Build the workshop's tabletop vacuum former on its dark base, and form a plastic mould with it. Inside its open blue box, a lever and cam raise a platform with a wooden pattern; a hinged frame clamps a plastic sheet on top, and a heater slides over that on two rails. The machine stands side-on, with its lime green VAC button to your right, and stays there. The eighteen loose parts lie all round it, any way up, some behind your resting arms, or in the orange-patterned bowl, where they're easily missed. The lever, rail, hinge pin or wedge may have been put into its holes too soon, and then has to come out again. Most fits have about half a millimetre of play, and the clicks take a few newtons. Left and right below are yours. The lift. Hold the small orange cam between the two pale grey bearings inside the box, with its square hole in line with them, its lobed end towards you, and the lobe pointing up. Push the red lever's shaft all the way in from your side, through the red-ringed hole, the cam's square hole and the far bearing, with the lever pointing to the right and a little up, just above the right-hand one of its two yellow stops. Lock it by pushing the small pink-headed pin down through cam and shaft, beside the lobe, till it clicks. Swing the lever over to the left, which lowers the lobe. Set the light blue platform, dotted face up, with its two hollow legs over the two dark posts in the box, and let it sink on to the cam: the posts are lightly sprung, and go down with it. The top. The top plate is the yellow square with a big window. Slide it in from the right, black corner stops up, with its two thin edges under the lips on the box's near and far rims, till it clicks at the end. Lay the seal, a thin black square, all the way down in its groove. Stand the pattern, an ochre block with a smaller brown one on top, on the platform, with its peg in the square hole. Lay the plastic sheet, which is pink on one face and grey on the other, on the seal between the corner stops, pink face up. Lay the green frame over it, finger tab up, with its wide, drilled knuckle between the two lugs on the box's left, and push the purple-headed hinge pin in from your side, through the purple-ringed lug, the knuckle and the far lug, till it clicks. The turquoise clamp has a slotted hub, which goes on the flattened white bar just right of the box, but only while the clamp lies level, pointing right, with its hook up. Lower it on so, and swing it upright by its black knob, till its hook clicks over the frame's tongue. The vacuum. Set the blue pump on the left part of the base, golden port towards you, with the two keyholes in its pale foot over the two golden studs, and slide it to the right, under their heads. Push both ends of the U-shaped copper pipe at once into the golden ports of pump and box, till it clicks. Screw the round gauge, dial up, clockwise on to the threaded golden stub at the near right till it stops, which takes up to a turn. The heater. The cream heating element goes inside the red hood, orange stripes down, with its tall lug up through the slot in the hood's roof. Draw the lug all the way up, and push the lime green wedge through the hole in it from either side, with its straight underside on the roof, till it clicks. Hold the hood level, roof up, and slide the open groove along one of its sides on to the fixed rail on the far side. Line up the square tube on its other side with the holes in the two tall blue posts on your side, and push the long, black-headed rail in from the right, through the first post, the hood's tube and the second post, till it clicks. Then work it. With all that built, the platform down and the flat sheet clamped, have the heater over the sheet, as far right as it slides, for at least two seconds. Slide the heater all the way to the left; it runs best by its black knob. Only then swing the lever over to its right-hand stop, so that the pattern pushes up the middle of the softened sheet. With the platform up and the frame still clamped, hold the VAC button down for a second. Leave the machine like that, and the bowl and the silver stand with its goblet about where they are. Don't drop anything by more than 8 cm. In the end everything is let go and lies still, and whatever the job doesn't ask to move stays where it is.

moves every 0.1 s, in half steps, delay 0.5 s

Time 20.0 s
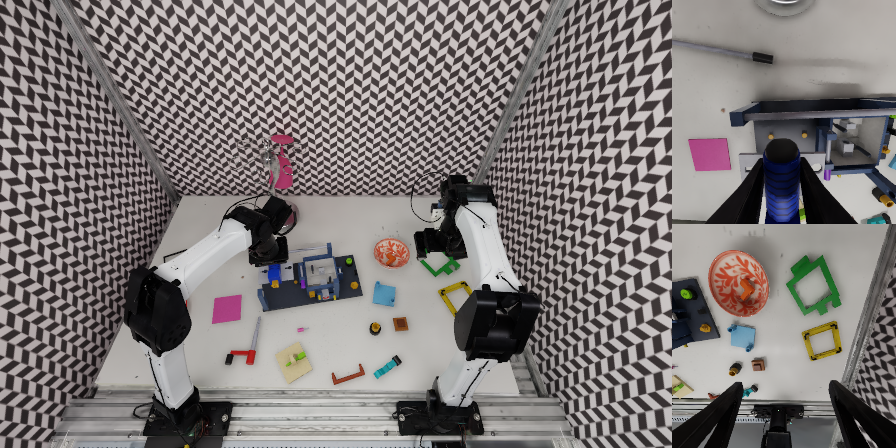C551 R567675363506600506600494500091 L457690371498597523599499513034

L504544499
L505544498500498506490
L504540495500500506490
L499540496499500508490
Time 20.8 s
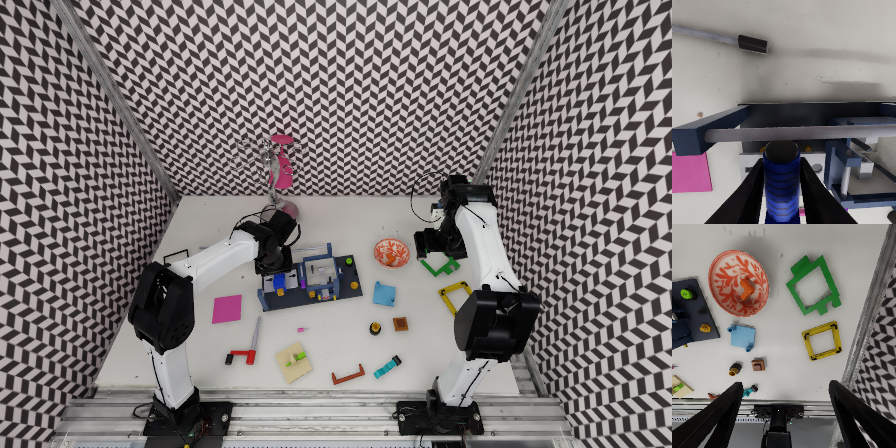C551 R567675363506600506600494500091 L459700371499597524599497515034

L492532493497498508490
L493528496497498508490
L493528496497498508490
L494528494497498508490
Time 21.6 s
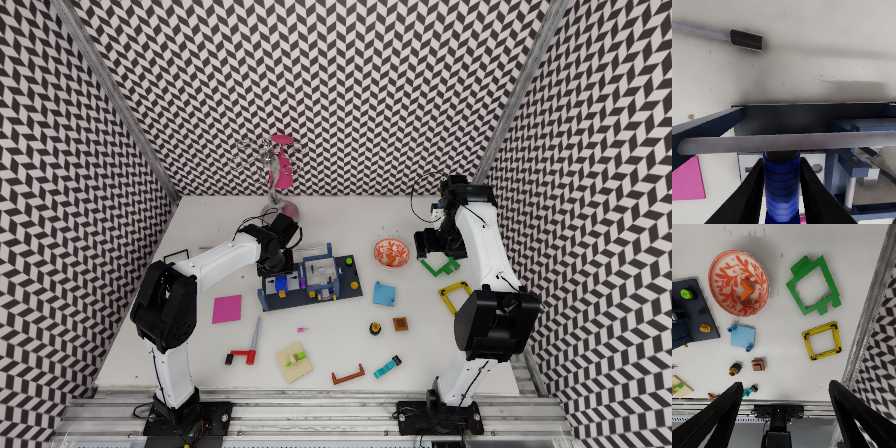C551 R567675363506600506600494500091 L459703371499597524599497515034

hold
hold
hold
hold
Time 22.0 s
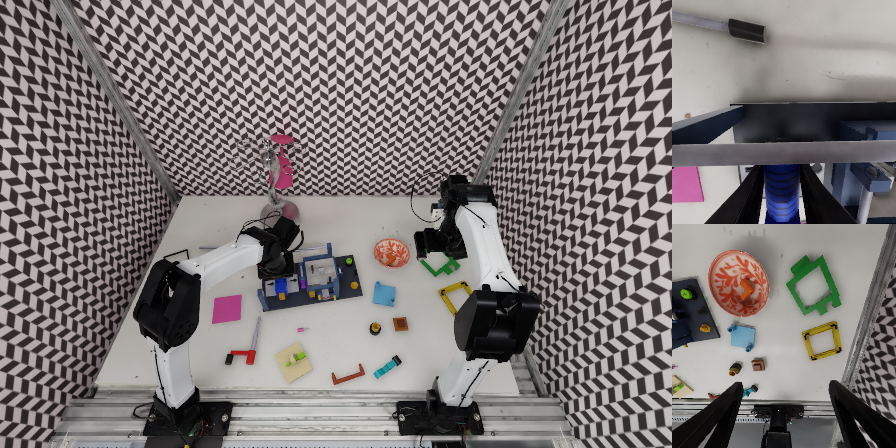C551 R567675363506600506600494500091 L458706370496597523599500515034

L502498501
L503498503
L501498503
L501496503
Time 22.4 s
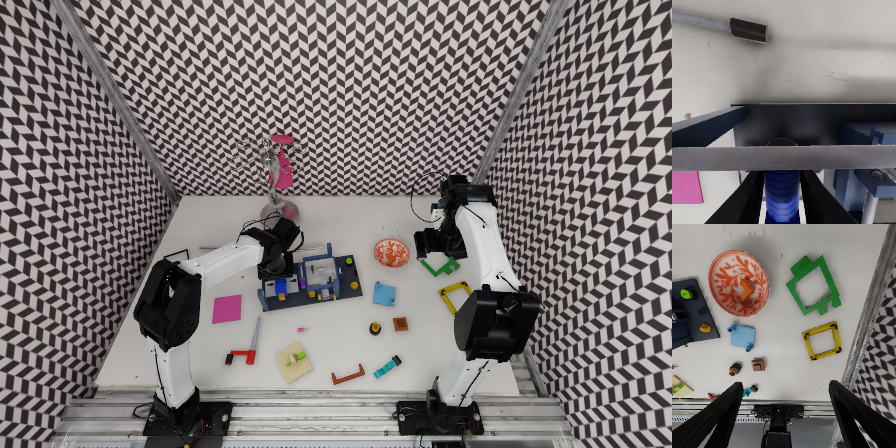C551 R567675363506600506600494500091 L458707370496597524599501516034

L503496503
L503496503
L501496503
L501496503
L503494503
L502494505
L501496503
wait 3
L500506494
L499510491499502502490
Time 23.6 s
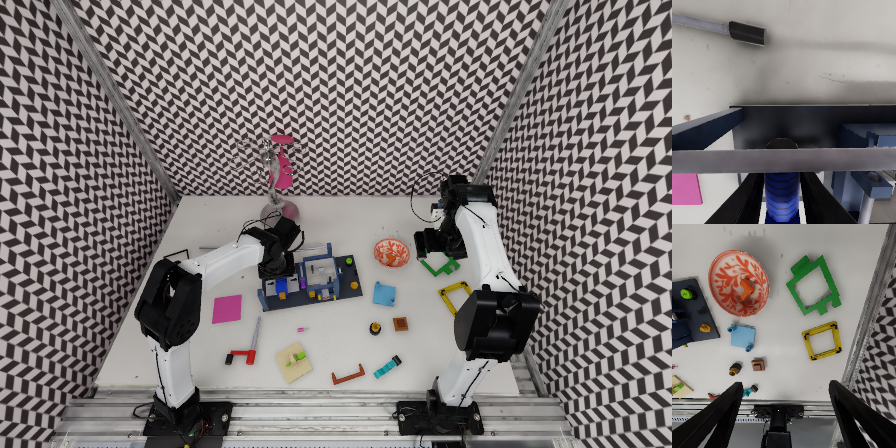C551 R567675363506600506600494500091 L459706371496597524599500516034

L499510489
L498512487
L497512484
L496512488
L495508490
L496504494
L496504494
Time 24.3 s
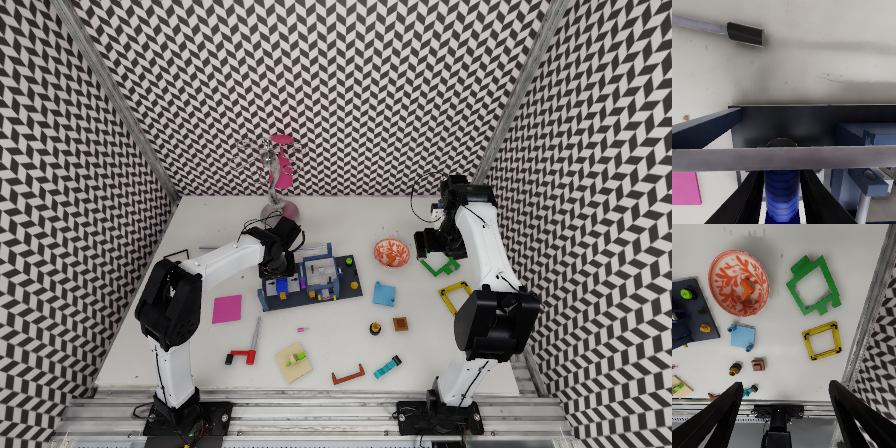C551 R567675363506600506600494500091 L459706371496597524599500515034

L496504494
L496504494
L497502497
hold
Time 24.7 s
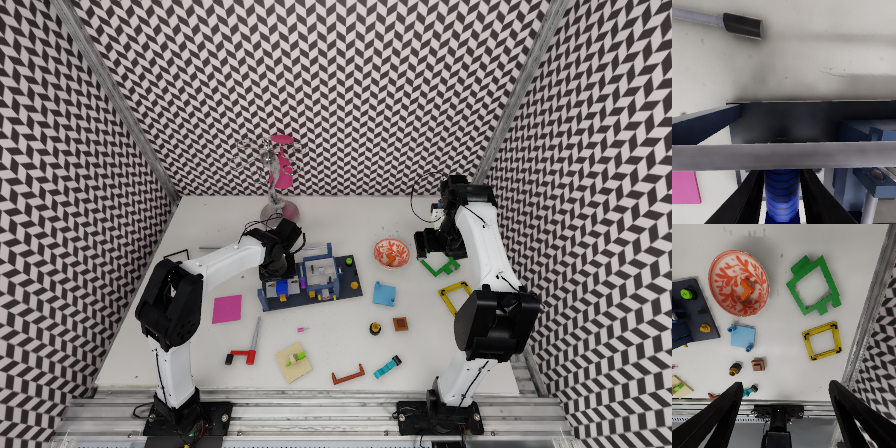C551 R567675363506600506600494500091 L459707370496597523599501515034

L499494502
L500494500
L500494500
L500496500
L500496500
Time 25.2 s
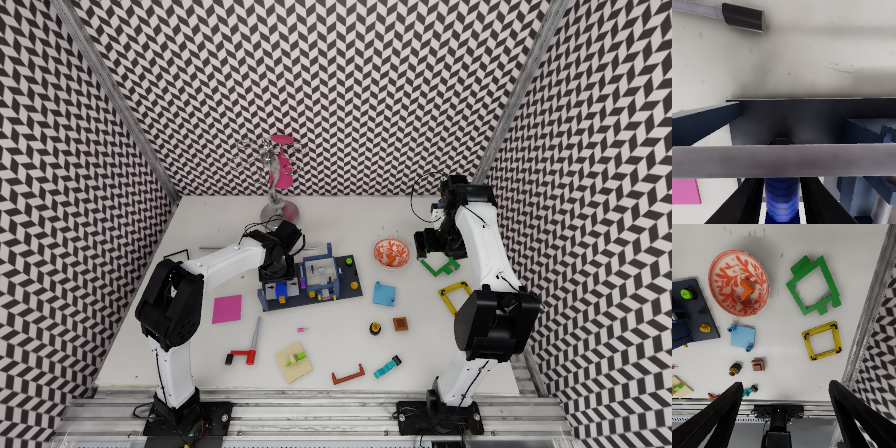C551 R567675363506600506600494500091 L459708369495597522599502515034

L500496500
L500496500
L500496500
L497496501
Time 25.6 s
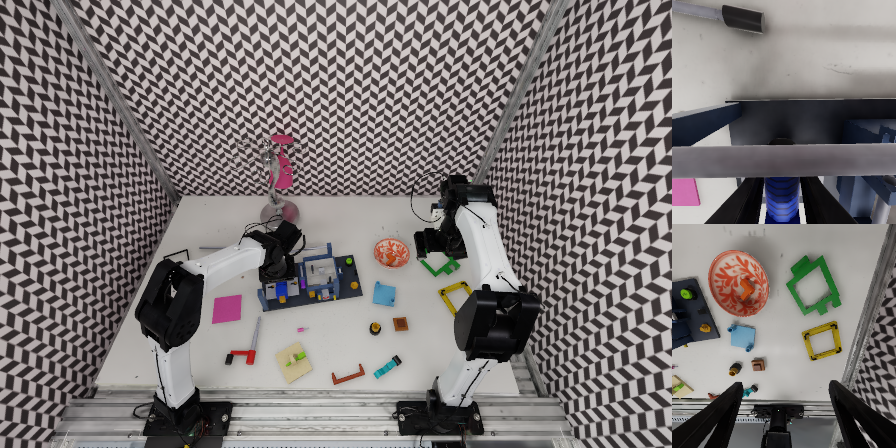C551 R567675363506600506600494500091 L459708369495597523599501515034

L496496505501498498490
L497500503
L497502503
L497506503
L496506505
L496506505
L498504506
L498502506
L498502506
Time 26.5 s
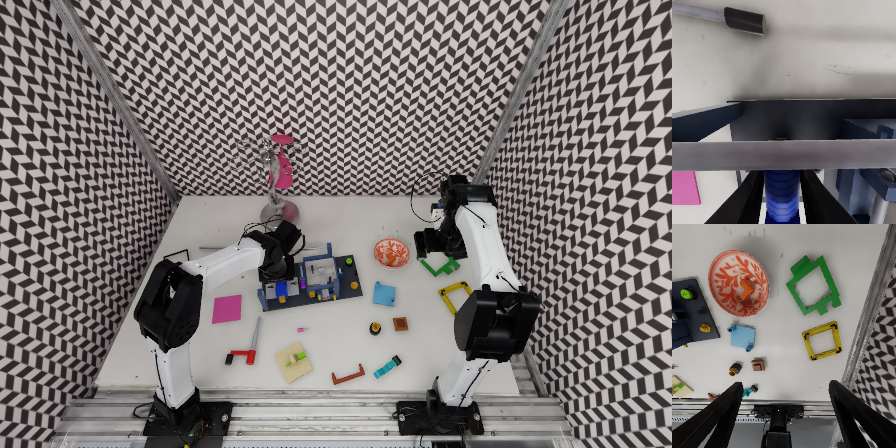C551 R567675363506600506600494500091 L459708369495597524599501515034

L498502506
L499502504
hold
hold
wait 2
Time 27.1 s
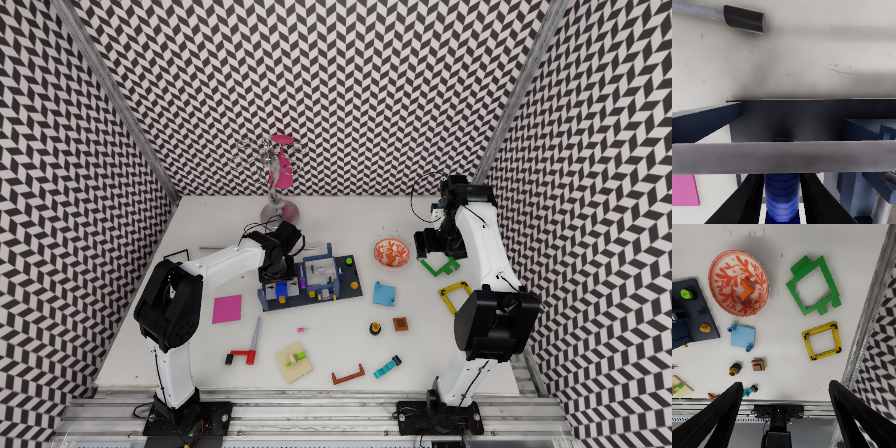C551 R567675363506600506600494500091 L459708369495597524599501515034

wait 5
L500498500
L500492500
L501486498
L501482498
L502476501
L503470503
L505470504489502496490
L505474504473502493490
L504484501458502492490
L499506489445504494490
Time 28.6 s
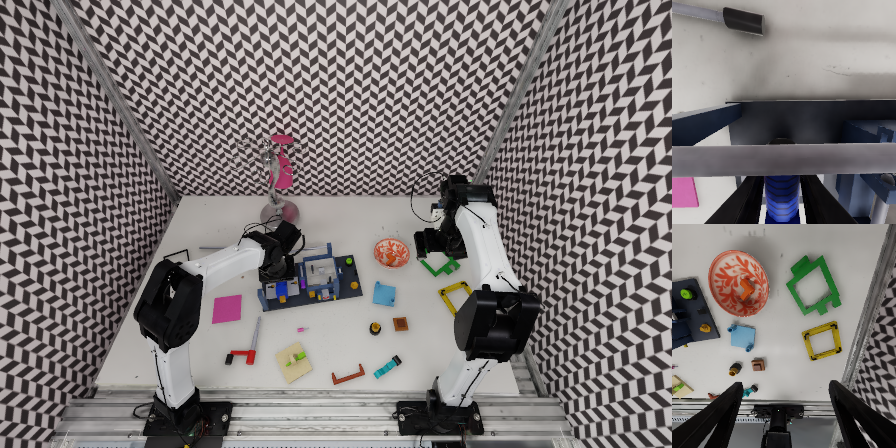C551 R567675363506600506600494500091 L459708369496597524599501515034

L500520470438506496490
L501516460434508494490
L500510458435508493490
L500504458433508492490
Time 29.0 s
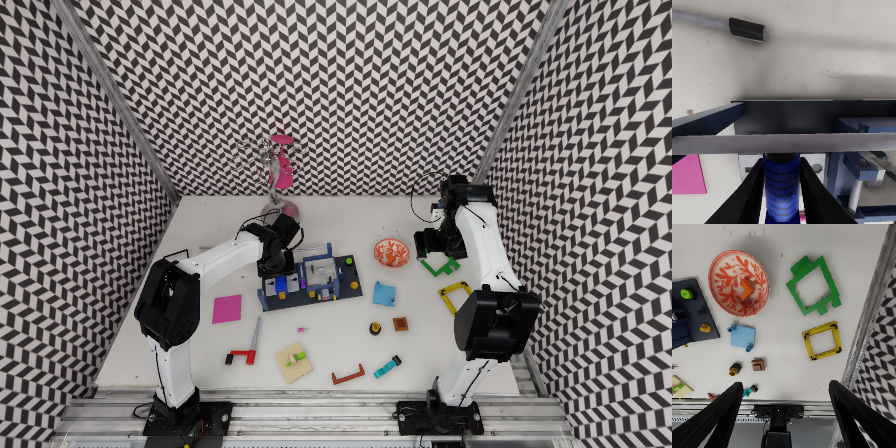C551 R567675363506600506600494500091 L459703371498598520599499516034

L500508458449506495490
L498514463465504498490
L496516469478504501490
L498514476483504500490
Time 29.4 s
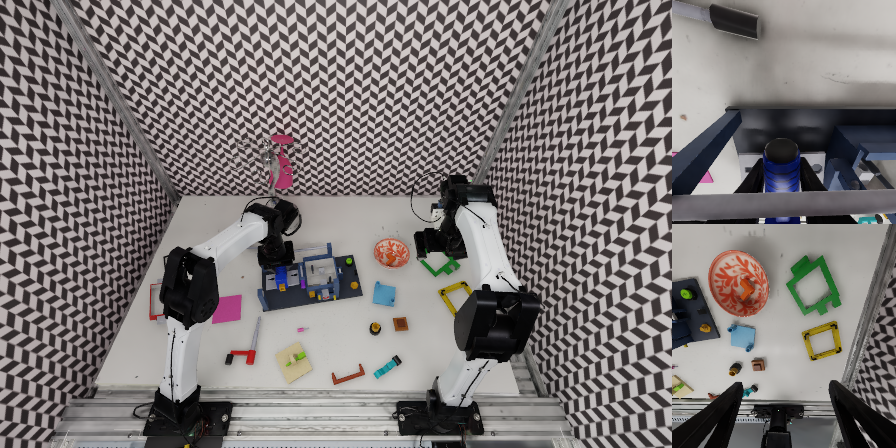C551 R567675363506600506600494500091 L459705374501600497599499517034

L497512478485502501490
L497512478485502501490
L497512478485502501490
L496510480487502502490
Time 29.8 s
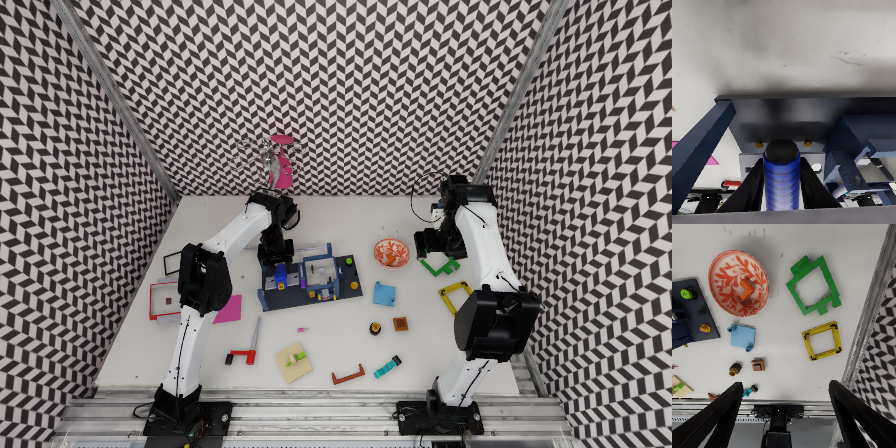C551 R567675363506600506600494500091 L459705372505598479599499515034

L498504489491502501490
L499498496
hold
hold
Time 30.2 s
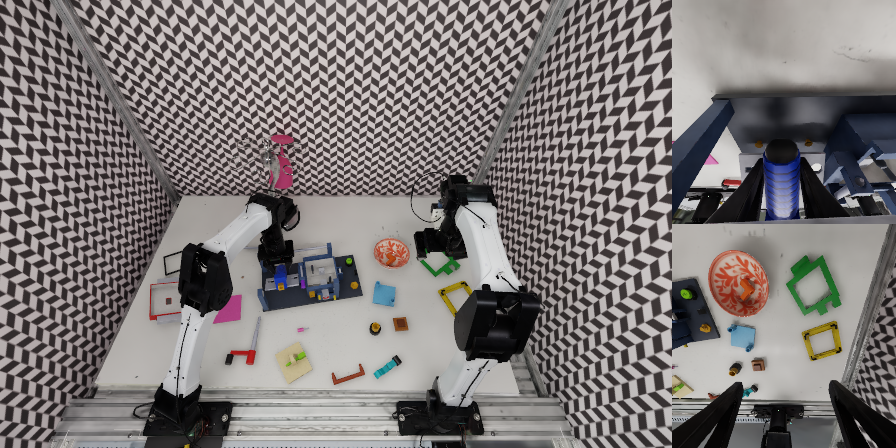C551 R567675363506600506600494500091 L459705371505597476599499515034

hold
hold
L499502502
L501506503
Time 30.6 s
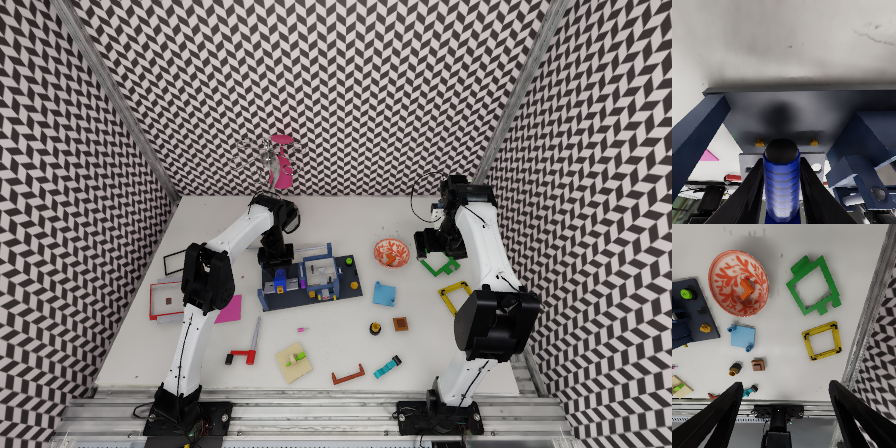C551 R567675363506600506600494500091 L459707369504596471599500514034

L499510502
L501512503
L501514503
L501518503
L501520503
L501522503
L499522502
L499520502
L499520504
L500518506
L500518506
L499516508
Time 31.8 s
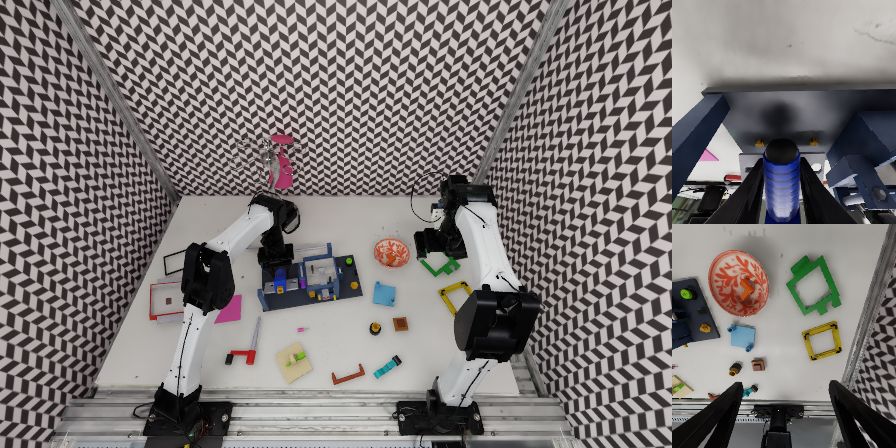C551 R567675363506600506600494500091 L459707369504596471599500514034

L501510511506500500490
L501506511506500500490
L502506511506500500490
L501504511
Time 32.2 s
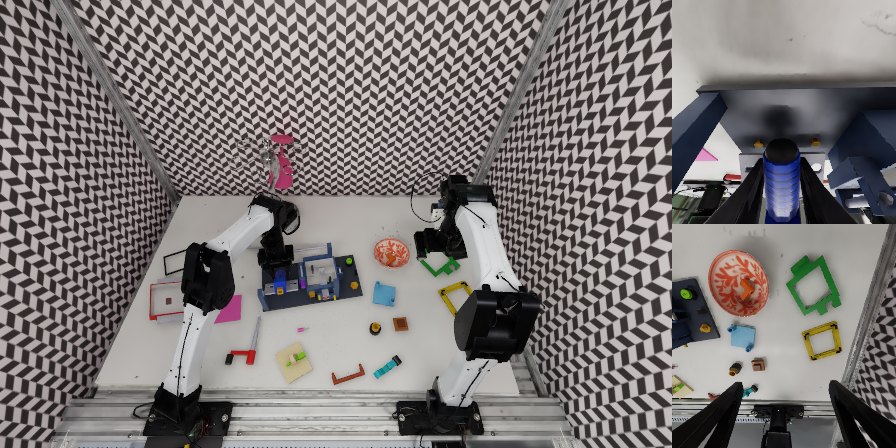C551 R567675363506600506600494500091 L459708368504595469599500514034

L501504509
L499504508
L499504508
L499504508
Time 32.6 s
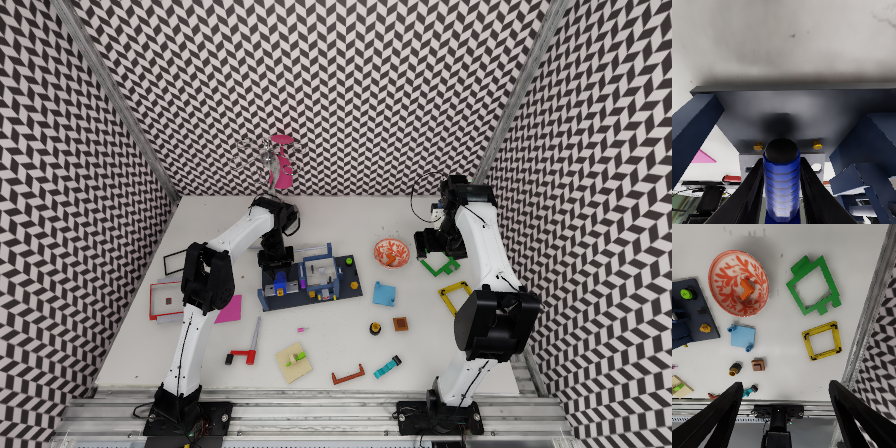C551 R567675363506600506600494500091 L459709368504595469599500514034

L499502508
L499504508
L499502508
L499502508
L499504508
L501502509
L501498509
L501492511
L501492511
L501490511
L501492511
L501494511
L500496513
L501496511
L501498511
L501500511
L501502511
L501502511
L501502511
L501502511
L501502511
L501502511
L501502511
L501502511
L501502511
L501502511
L501502511
L501502511
L501502511
L501502511
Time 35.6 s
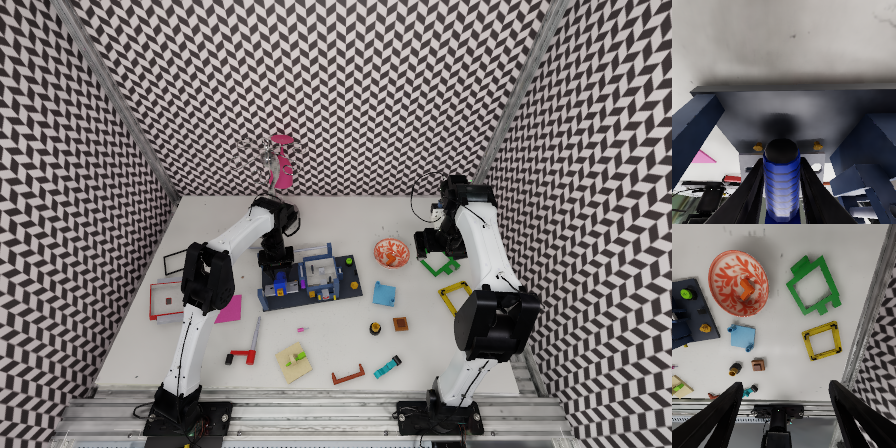C551 R567675363506600506600494500091 L459709368504595469599501514034

L501502511
L501496511
L502492513
L502490513
L502490513
L502492513505500498490
L502494513506500496490
L502496513508500496490
L502498513508500496490
L502500513508500496490
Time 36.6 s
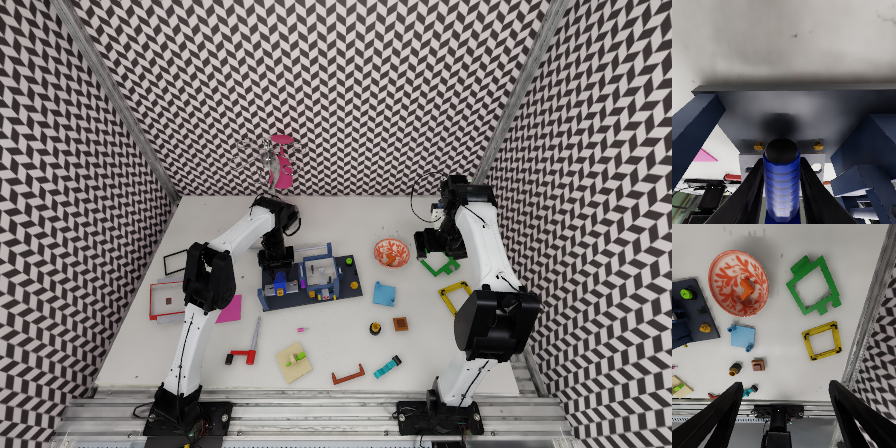C551 R567675363506600506600494500091 L459709368503595468599502514034

L502502513508500496490
L502502513508500496490
L502504513508500496490
L502504513508500496490
L502504513508498496490
L502504513506498496490
L502504513506500496490
L502504513506500496490
L502504513506500496490
L502504513508500496490
L502504513506498496490
L502504513506498496490
L502504513506500496490
L502504513508500496490
L502504513508498496490
L502504513506500496490
L504498514506500496490
L503490516506498496490
L503490516506500496490
L503488516506500496490
L503490516508498496490
L503492516508498496490
L503494516508498496490
L503496516508500496490
L503498516508500496490
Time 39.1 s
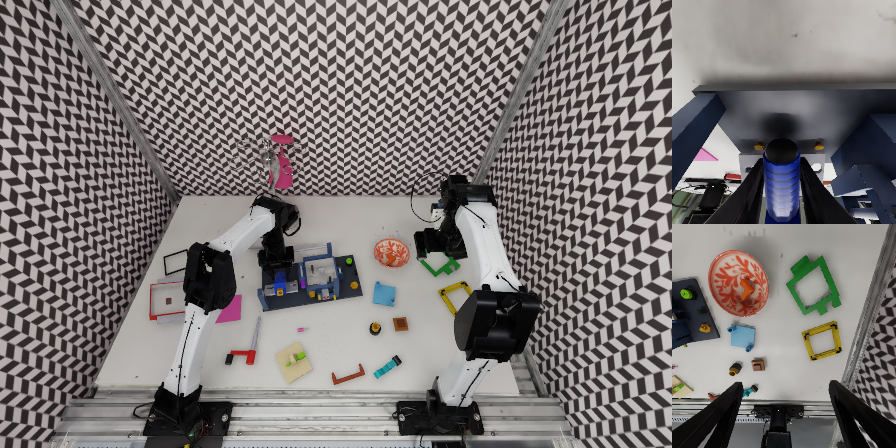C551 R567675363506600506600494500091 L459709368503595468599502514034

L505500516508500496490
L503500516508498496490
L503502516508498496490
L503502516508498496490
L503502516508500496490
L503502516508500496490
L503502516508500496490
L503502516508498496490
L503502516508498496490
L503502516508498496490
L503502516508500496490
L503502516508500496490
L503502516508498496490
L503502516508498496490
L503502516508498496490
L503502516508500496490
L507496515508500496490
L510490514508500496490
L510490514508500496490
L510488514508500496490
L510490514508500496490
L510492514508500494490
L510494514506500494490
L510496514506500494490
L510496514506500494490
L510498514506500494490
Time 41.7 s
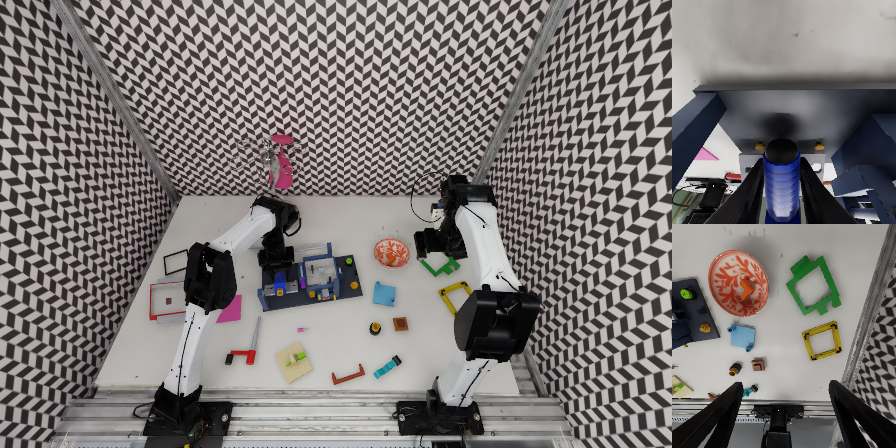C551 R567675363506600506600494500091 L459709368502595468599503513034

L510500514506500494490
L510502514506500494490
L510502514506500494490
L510502514506500494490
L510502514506500494490
L510502514506500494490
L510502514506500494490
L510502514506500494490
L510502514506500494490
L510502514506500494490
L510502514506500494490
L510502514506500494490
L510502514506500494490
L510502514506500494490
L510502514506500494490
L512496515506500494490
L514490515506500494490
L512488515506500494490
L514488515508498494490
L514490513508498494490
L514492515508500494490
L514494515508500494490
L514496515509498492490
L514496515509498492490
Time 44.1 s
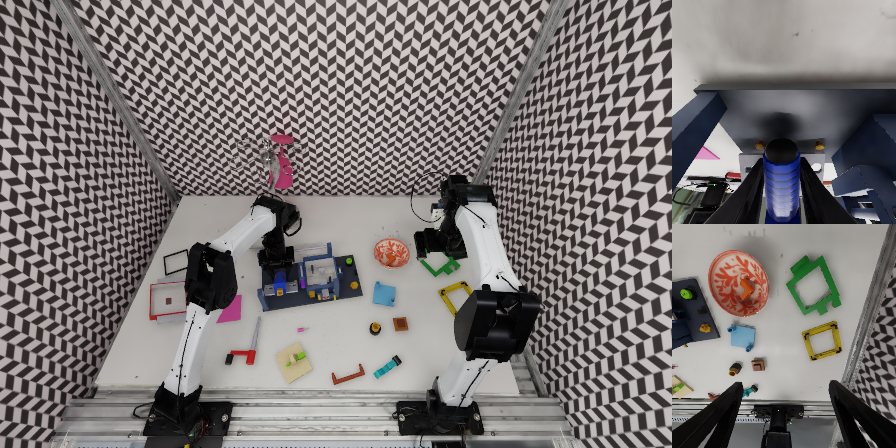C551 R567675363506600506600494500091 L459709368501594467599503513034

L514498515509498492490
L514500515509498492490
L514502515509498492490
L514502515509498492490
L514502515509498492490
L514502515509498492490
L514502515509498492490
L514502515509498492490
L514502515509498492490
L514502515509498492490
L514502515509498492490
L514502515509498492490
L514502515509498492490
L514502515509498492490
L514502515509498492490
L514502515509498492490
L508492507505500498490
L503484499502500501490
L506478500
L509474499
L508474501515500501490
L506476502527500501490
L504476506540498501490
L504472512548498502490
L503470510547496504490
L506468502546498503490
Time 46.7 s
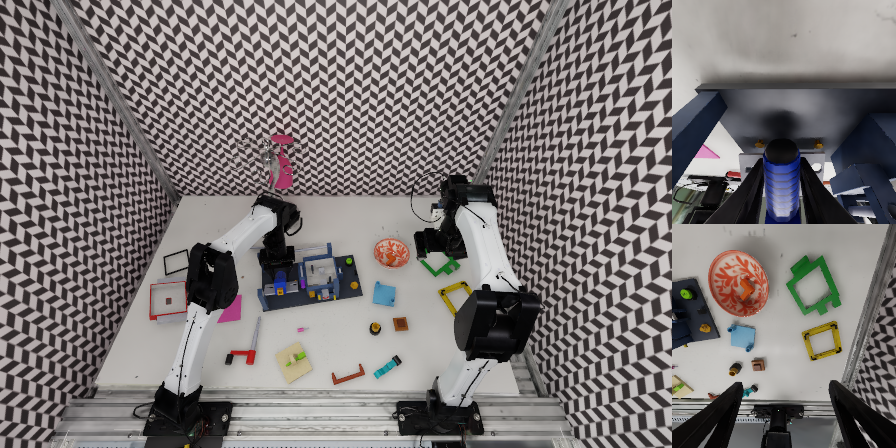C551 R567675363506600506600494500091 L459708368500595468599504513034

L505464498544498502490
L504462495542498502490
L506462496544498500490
L506462496544498500490
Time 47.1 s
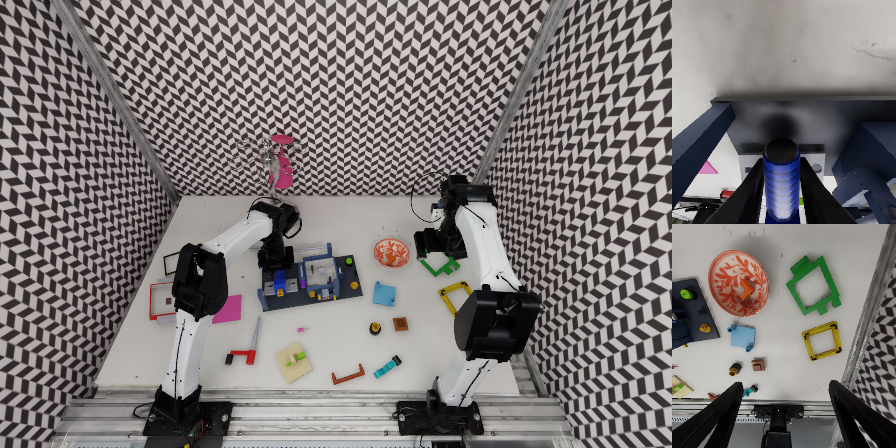C551 R567675363506600506600494500091 L458709371499599486599503514034

L504468493532498498490
L506474496520498498490
L504480495509498499490
L503484486
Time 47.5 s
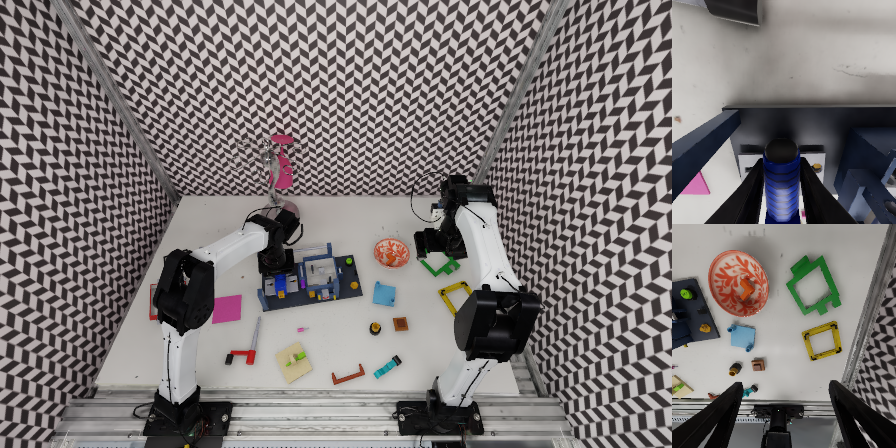C551 R567675363506600506600494500091 L458709372497600508599502515034

L500486477
L500488470
L498488468494502500490
L496488467494502500490
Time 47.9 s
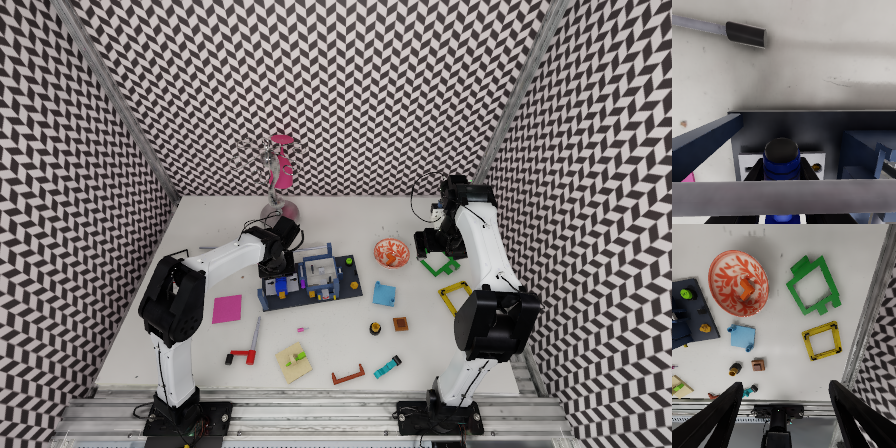C551 R567675363506600506600494500091 L458708373496597524599500516034

L498488468494502500490
L498488468494502500490
L498488468494502500490
L500488475494502500490
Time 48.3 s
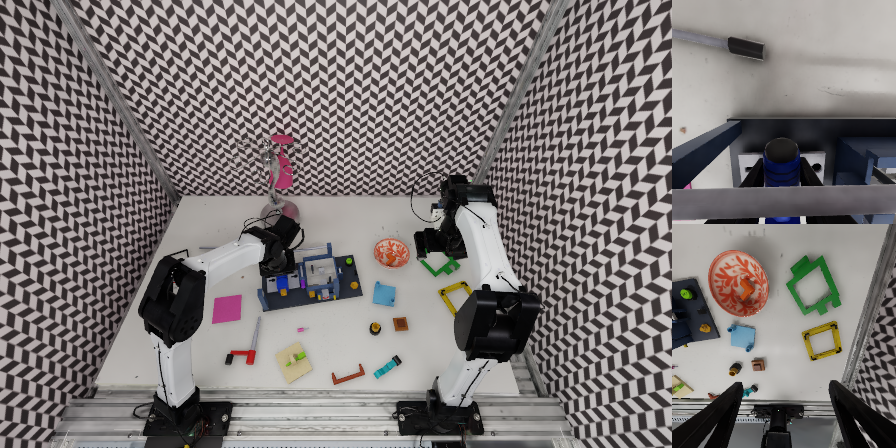C551 R567675363506600506600494500091 L459708375496596527599499517034

L501488485
L503492492
L503496497
L504496501
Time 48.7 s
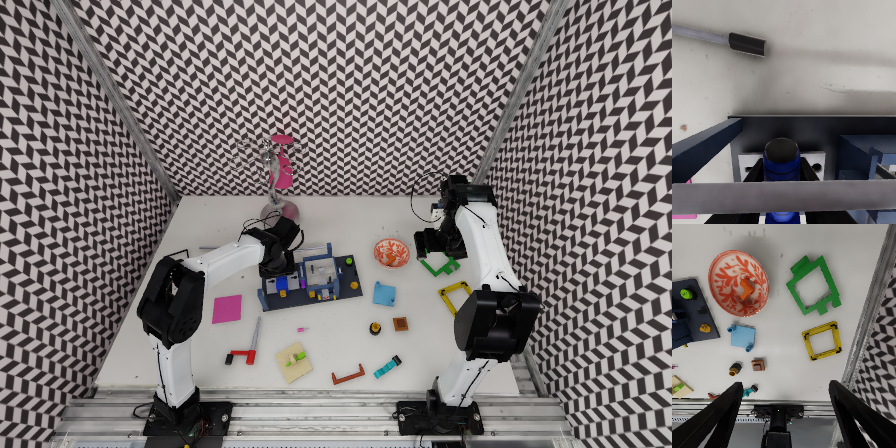C551 R567675363506600506600494500091 L458708373496596526599500517034

L503496503
L503496503
L502496505
L502496505
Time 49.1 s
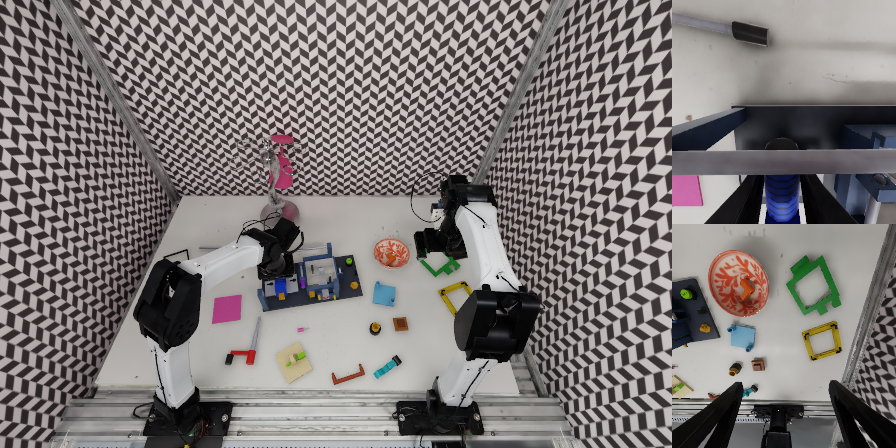C551 R567675363506600506600494500091 L458707371495597525599501516034

L502496505
L502496505
L502496505
L501496504
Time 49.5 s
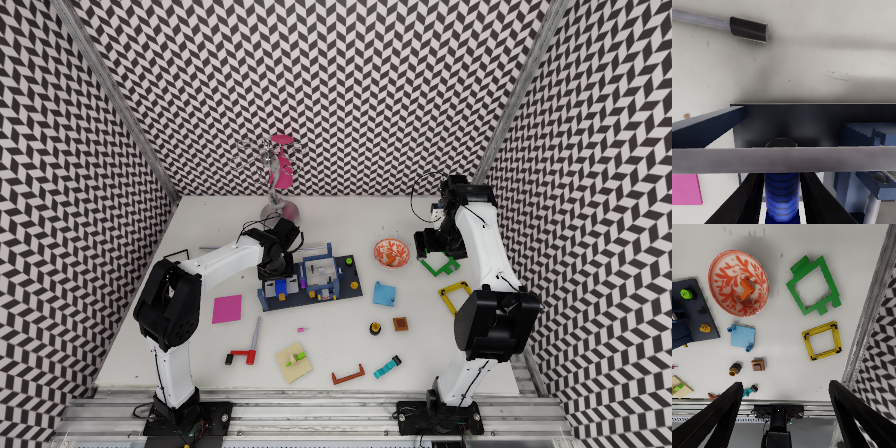C551 R567675363506600506600494500091 L458707371496597524599500516034

L501498503
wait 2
L500502500
L499504502
L499506502
L500508500
L500512500
L500514500
L500516500
L500520500
L500520500
L498520499
L499520497
L497520497
L497520497
L498520495
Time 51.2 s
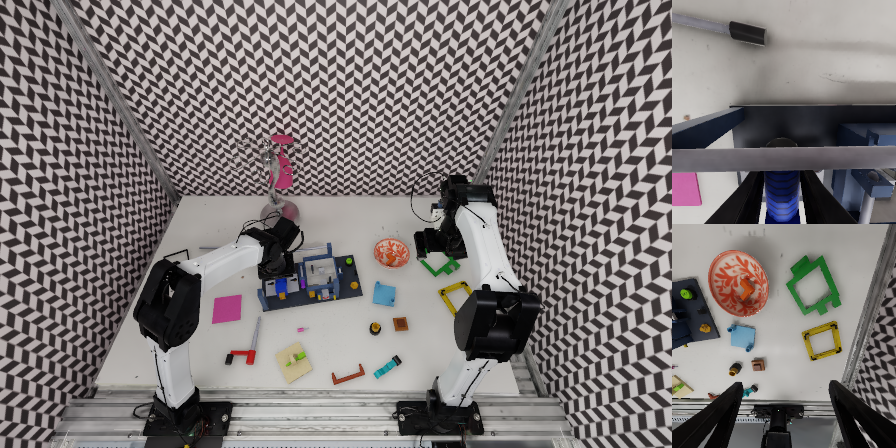C551 R567675363506600506600494500091 L459706371497597525599499516034

L498520495
L496518494
L497514497
L499512497
L499510497
L499510497
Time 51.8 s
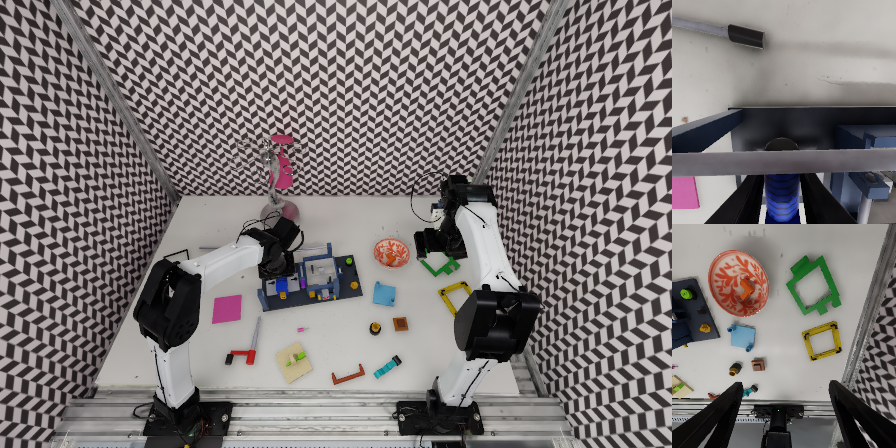C551 R567675363506600506600494500091 L459707371497597525599499516034

L499508497
hold
hold
hold
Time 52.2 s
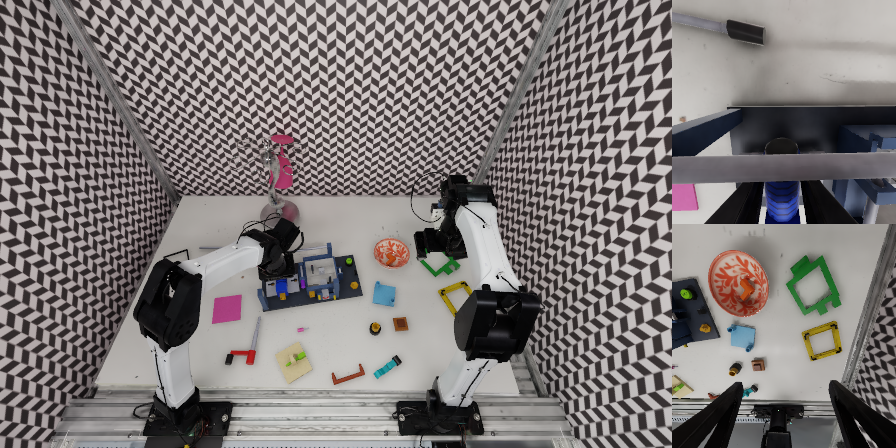C551 R567675363506600506600494500091 L459708371497597525599499516034

hold
L498502499
L500504500
L500506500
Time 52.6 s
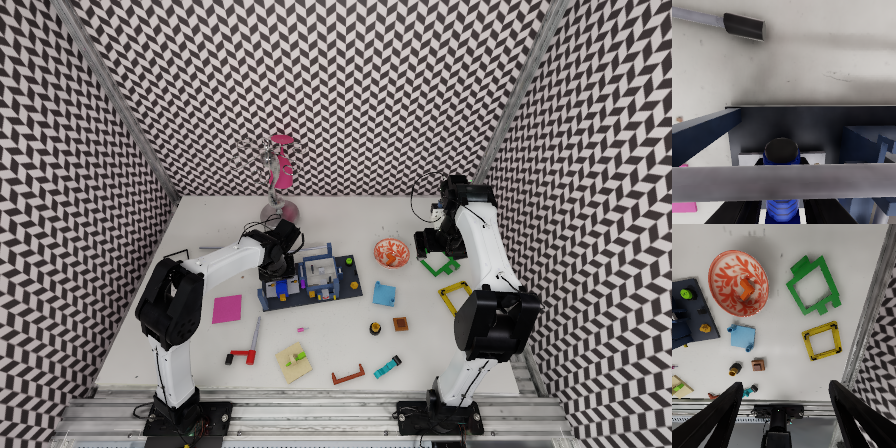C551 R567675363506600506600494500091 L459709371496597524599500516034

L498508499
L498508499
L497506501
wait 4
L500498500
L500496500
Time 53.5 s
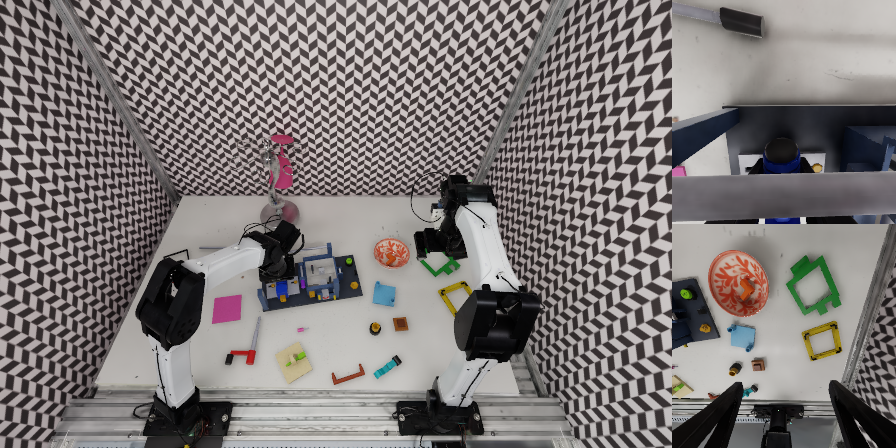C551 R567675363506600506600494500091 L459710371497597524599500516034

L498496499
L498496499
L500496500500500500514
L500496500500500500506
L500496500
L500496500
L498496499
L500496500
L500496500
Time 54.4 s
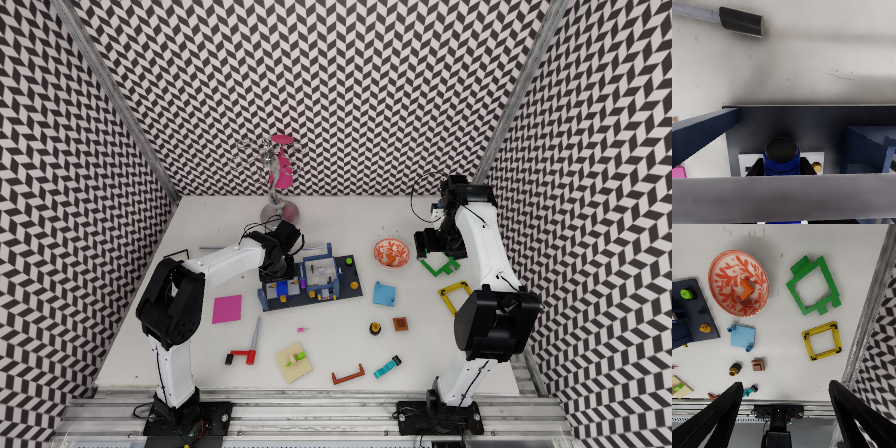C551 R567675363506600506600494500091 L459710371497597524599500516040

L506496502
L512496502
L518494504
L523496506
L524500504
L522504503
L519504500
L519504500
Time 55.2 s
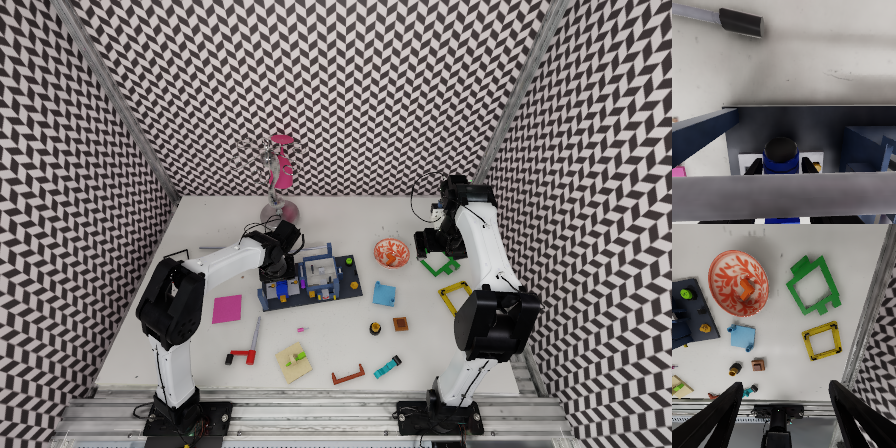C551 R567675363506600506600494500091 L459709371497597524599499516040

L510504501
L501504503
L504474499
L509444499
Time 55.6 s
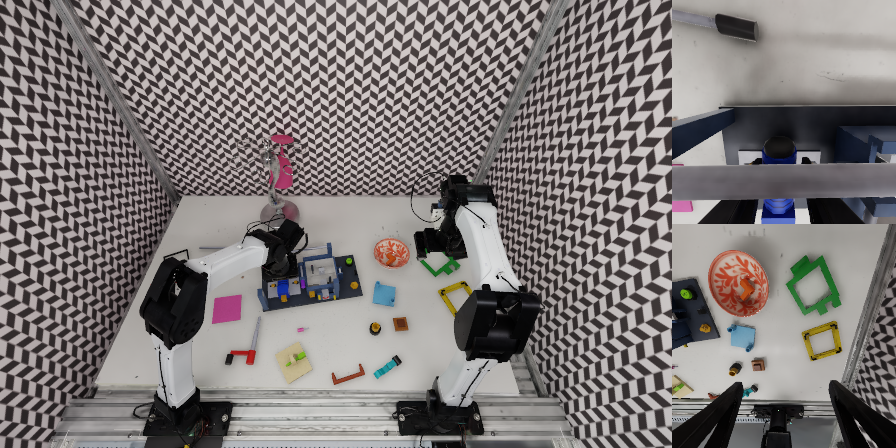C551 R567675363506600506600494500091 L460709371495597524599501516040

L509444499
L509456499
L503476491
L503484491
L506482494
L508482496
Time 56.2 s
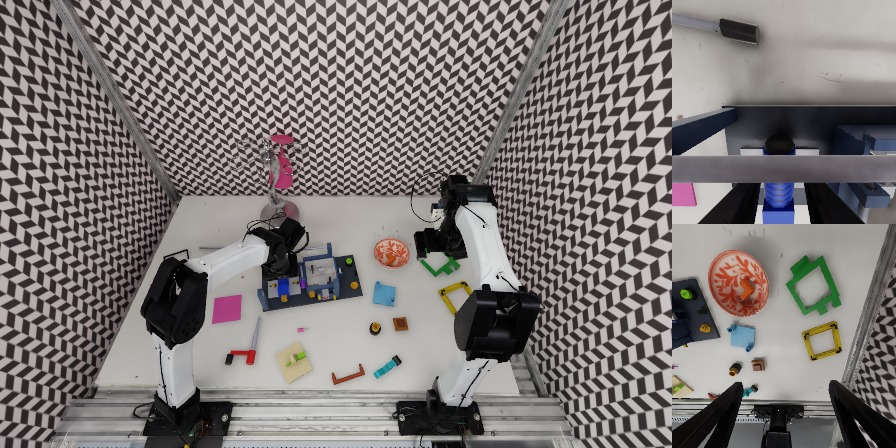C551 R567675363506600506600494500091 L461706372495597524599501516040

L507482498
L506484500
L506490502
L504496501
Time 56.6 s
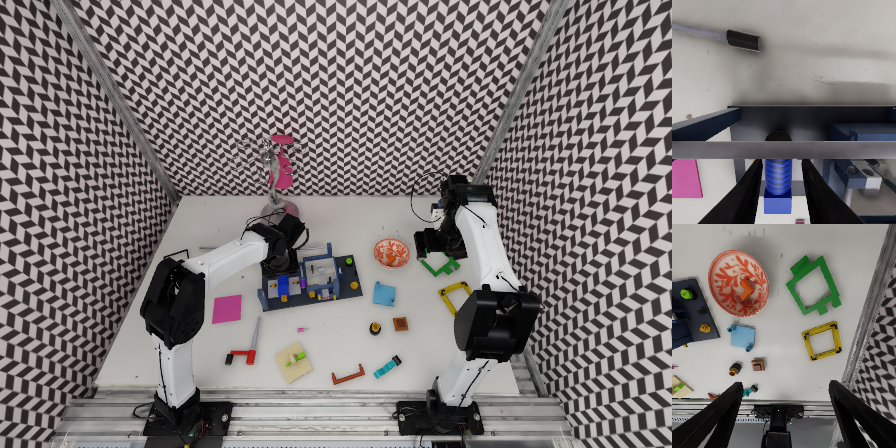C551 R567675363506600506600494500091 L461704372494597524599502516040

hold
hold
hold
L498504493
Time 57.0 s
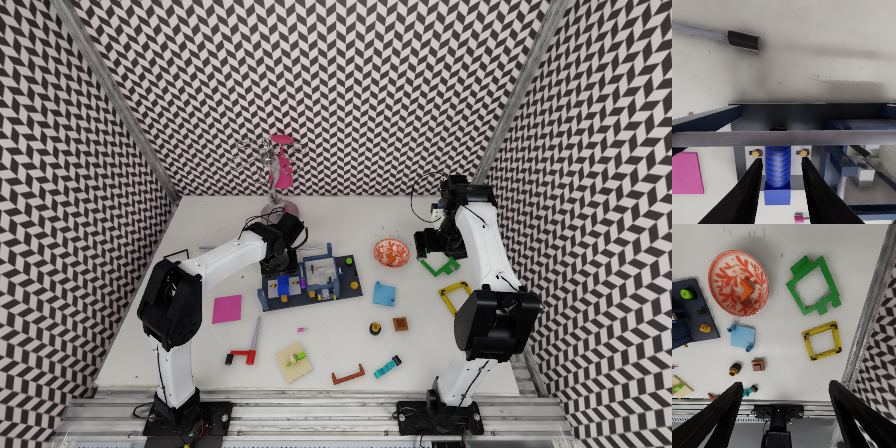C551 R567675363506600506600494500091 L461702371496597524599500516040

L497508484501500503500
L495510477
L491516470
L488518473501500504500
L487520476502500505500
L488522485502500505500
